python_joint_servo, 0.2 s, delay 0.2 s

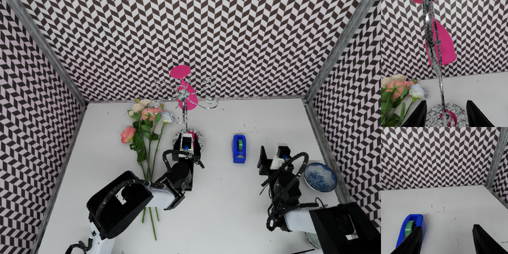R joints 9 90 14 72 13 1, 375 -282 148, 99 -8 -9, -8 -100 1, 61. L joints -46 122 53 75 -42 8, 430 25 160, 100 -6 5, -6 -100 -7, 49. Camera 2 -15 868, 55 3 -83, 0 -100 -4
right.servo_j([0.164, 1.570, 0.240, 1.252, 0.229, 0.023])
right.gripper.move(0.061)
left.servo_j([-0.802, 2.133, 0.927, 1.305, -0.740, 0.141])
left.gripper.move(0.049)

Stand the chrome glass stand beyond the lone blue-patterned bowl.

right.servo_j([0.410, 1.623, 0.344, 1.231, 0.483, 0.029])
right.gripper.move(0.060)
left.servo_j([-0.875, 1.940, 0.727, 1.257, -0.843, 0.047])
